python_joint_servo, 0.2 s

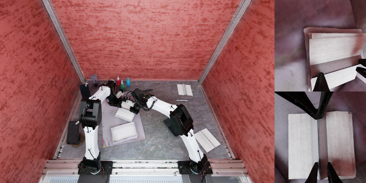R joints 43 131 107 -38 -13 -21, 382 94 52, 18 45 -87, 92 -40 -1, 14. L joints -7 124 98 -60 22 11, 414 185 48, 0 -38 -92, -34 -87 36, 0. Camera -118 62 891, 63 -1 -77, 0 -100 1
right.servo_j([0.751, 2.291, 1.869, -0.668, -0.220, -0.359])
right.gripper.move(0.014)
left.servo_j([-0.128, 2.167, 1.703, -1.048, 0.387, 0.198])
left.gripper.move(0.000)

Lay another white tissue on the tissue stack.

left.servo_j([-0.133, 2.143, 1.702, -1.036, 0.382, 0.193])
